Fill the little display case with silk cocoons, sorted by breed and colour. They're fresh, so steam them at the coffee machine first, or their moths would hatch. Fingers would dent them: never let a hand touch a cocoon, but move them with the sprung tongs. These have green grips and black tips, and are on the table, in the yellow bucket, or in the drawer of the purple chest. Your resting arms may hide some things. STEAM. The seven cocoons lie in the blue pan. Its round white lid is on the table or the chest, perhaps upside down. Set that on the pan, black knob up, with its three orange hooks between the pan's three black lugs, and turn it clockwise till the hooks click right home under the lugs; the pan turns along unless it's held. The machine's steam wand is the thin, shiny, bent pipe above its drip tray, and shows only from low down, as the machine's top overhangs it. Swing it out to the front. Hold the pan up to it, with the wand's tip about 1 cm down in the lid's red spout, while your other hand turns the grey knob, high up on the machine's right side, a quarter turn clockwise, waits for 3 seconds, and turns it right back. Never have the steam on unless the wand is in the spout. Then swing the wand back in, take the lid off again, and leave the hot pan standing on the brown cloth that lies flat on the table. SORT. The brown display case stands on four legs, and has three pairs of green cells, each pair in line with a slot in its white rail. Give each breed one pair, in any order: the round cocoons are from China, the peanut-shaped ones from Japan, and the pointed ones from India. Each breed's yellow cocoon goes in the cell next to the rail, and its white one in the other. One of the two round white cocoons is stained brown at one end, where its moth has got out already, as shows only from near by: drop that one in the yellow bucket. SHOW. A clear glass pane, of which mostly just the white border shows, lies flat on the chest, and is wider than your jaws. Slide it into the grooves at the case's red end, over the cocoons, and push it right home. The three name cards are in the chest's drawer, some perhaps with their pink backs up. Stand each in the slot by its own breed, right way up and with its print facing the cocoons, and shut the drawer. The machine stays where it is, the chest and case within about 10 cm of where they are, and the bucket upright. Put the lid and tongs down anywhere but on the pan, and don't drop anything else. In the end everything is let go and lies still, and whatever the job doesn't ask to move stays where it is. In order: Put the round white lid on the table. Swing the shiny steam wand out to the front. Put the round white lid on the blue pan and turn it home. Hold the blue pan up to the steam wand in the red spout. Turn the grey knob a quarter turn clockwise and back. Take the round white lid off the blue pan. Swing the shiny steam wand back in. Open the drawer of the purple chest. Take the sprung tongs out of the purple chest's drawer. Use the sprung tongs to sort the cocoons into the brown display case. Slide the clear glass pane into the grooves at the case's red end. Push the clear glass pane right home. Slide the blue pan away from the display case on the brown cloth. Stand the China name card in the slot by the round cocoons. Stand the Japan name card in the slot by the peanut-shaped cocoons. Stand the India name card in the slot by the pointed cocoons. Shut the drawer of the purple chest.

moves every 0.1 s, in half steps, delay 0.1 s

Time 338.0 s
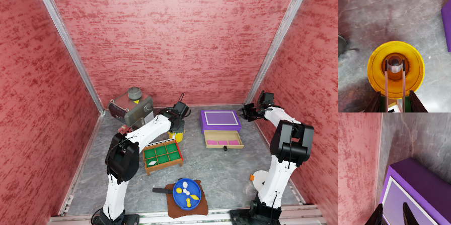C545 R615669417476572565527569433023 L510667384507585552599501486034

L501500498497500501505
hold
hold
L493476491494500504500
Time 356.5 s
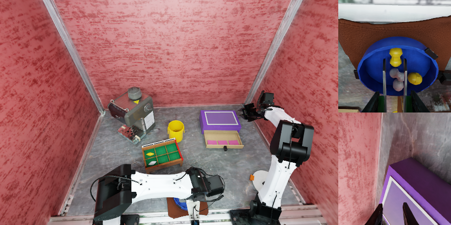C545 R615669417476572565527569433023 L523685302499598521400500496038

L500502496
hold
hold
hold
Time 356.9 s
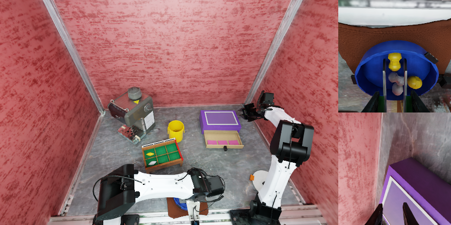C545 R615669417476572565527569433023 L523685301499598520400499496038

L500498500500500500491
L500498500500500500491
L500498500500500500494
hold
hold
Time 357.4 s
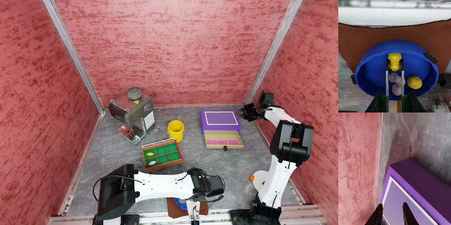C545 R615669417476572565527569433023 L523685301499598520400499496032

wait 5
L490474498498500504500
L478450495499500508500
L482426497499500506500
L486412496
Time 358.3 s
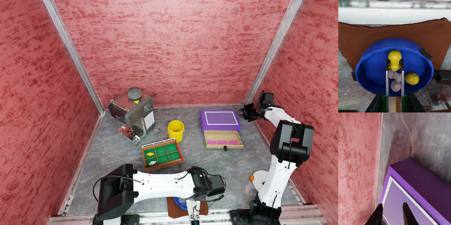C545 R615669417476572565527569433023 L522681301496598519400496496032

L493414517501496498500
L498424536502492496500
L495436576500484496500
L493442617500476496500
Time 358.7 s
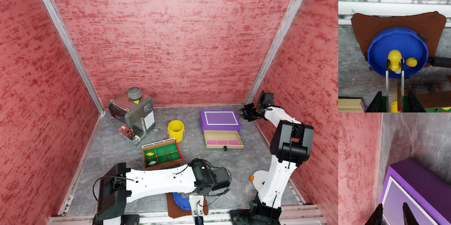C545 R615669417476572565527569433023 L525668305499598520400500492032

L485452642502472496500
L477464645500474500500
L462474638501476503500
L454474637499476502500
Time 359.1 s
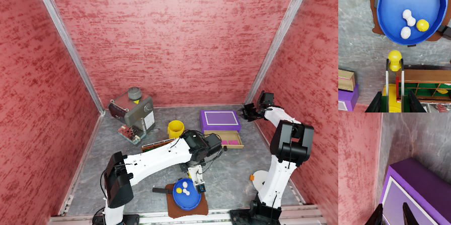C545 R615669417476572565527569433023 L523659331500598521404506473032

L437484632498476506500
L427492630497476507500
L418510615493476510500
L414520604491478511500
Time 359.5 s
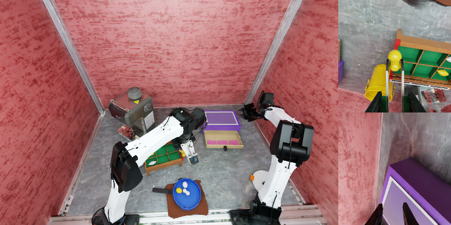C545 R615669417476572565527569433023 L512656354496598521411506456032

L428524576492484509500
L445524557492488508500
L471516527496496505500
L488510512
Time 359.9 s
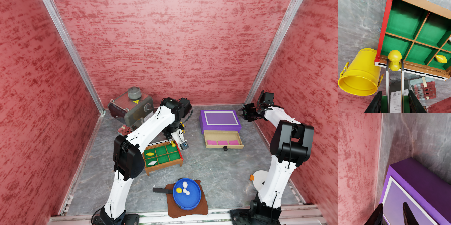C545 R615669417476572565527569433023 L502659365490598517416501446032

L498506504
L499506502
L499506502
L498506504
L498506504
L499506502
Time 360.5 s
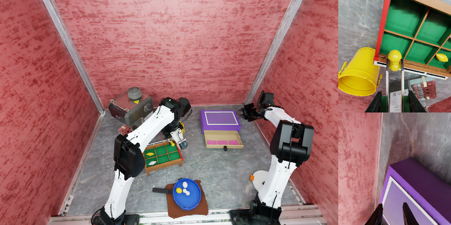C545 R615669417476572565527569433023 L502659365490598517415501447032

L499506502
L499506502
L499504502
L499504502
L499504502
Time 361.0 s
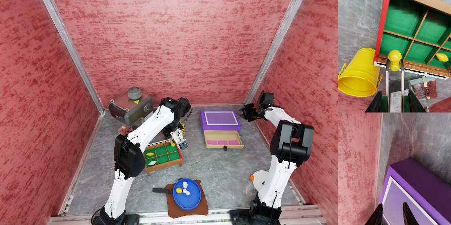C545 R615669417476572565527569433023 L502660365490598517415500448032

hold
hold
hold
hold
hold
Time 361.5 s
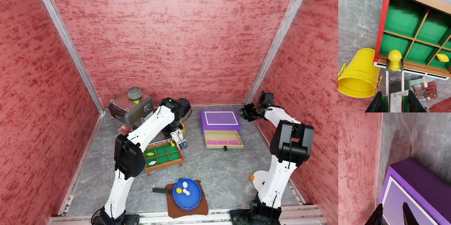C545 R615669417476572565527569433023 L502660365490598517415500448032

hold
L505520509503500497500
L509538515506500496500
L512540518509500495500
L513524516510500491500
L511508516512500492500
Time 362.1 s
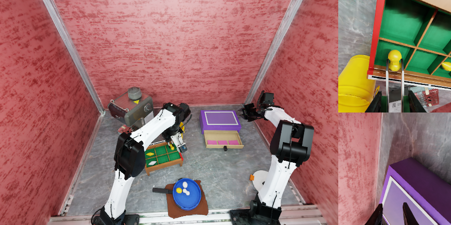C545 R615669417476572565527569433023 L502670366488598515415498448032

L507502509509500493500
L506492507509500493500
L504482506509500493500
L502478501507500494500
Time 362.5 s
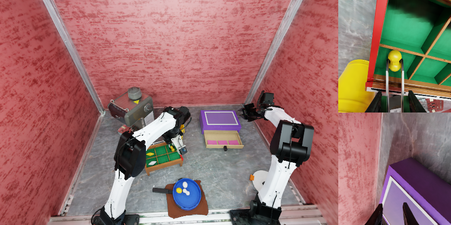C545 R615669417476572565527569433023 L502675366488598515415498448032

L500482500506500496500
L499488497
L497492497503500497500
L498492495
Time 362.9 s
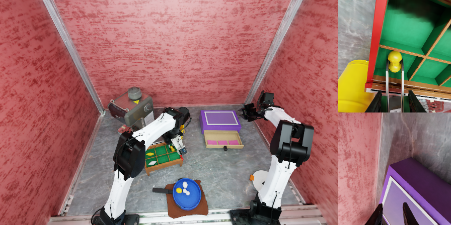C545 R615669417476572565527569433023 L502675366489598516415499448032

L498492495
L498492495
L498492495
L498492495
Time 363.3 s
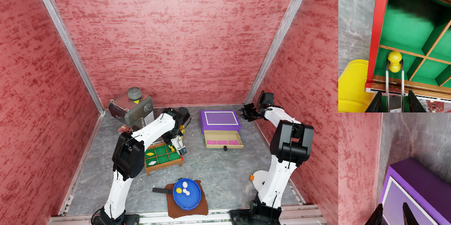C545 R615669417476572565527569433023 L502675366489598516415499448032

L498492495
L498492495
L498492495
L497492497
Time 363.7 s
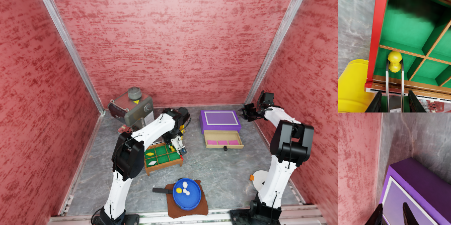C545 R615669417476572565527569433023 L502675366490598517415500448032

L499492497
L499492497
L499492497
L499492497
L499492497
L499492497
L500492500
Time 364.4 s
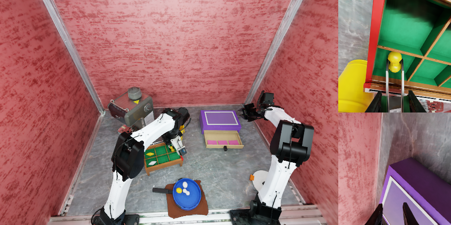C545 R615669417476572565527569433023 L502675365489598516415499448032

L502492501
L505492504
L505494504
L504496506
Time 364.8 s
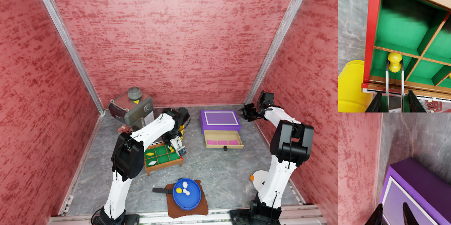C545 R615669417476572565527569433023 L501674365489598516415498448032

L505496504
L505498504
L505498504
L505498504
L505498504503500499505
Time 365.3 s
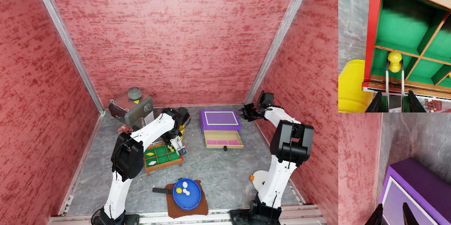C545 R615669417476572565527569433023 L501674365489598516415499448032

L505498504501500498505
L503498503
hold
hold
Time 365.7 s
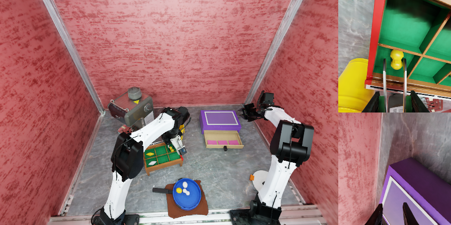C545 R615669417476572565527569433023 L502673365490598517415500448037

L500504500
L498504499
L500504500
L490478487493500506500
L480450476489500510500
L487426484493500506500
L493426491496500505500
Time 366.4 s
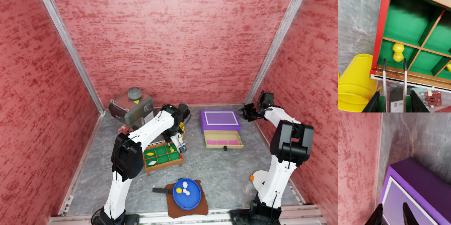C545 R615669417476572565527569433023 L502664366492598519415503448037

L513458471496490505500
L528492449495482507500
L551526407494476508500
L574530377499474508500
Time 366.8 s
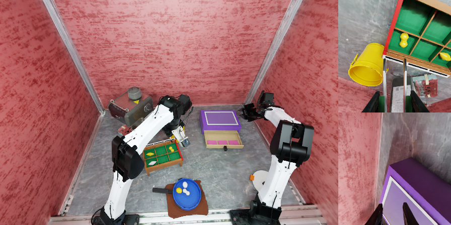C545 R615669417476572565527569433023 L507655362494597522418508444037

L572536359503472508500
L562526361508468506500
L536534365514466508500
L524548369516466513500
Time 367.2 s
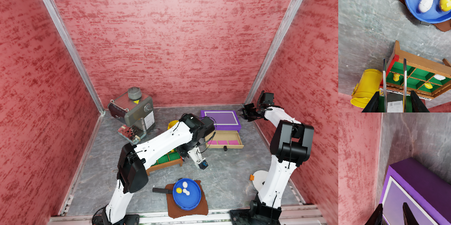C545 R615669417476572565527569433023 L521661336489597520421504439037

L500564374518470519500
L491566383520476519500
L483552408519486517500
L481534433516492513500
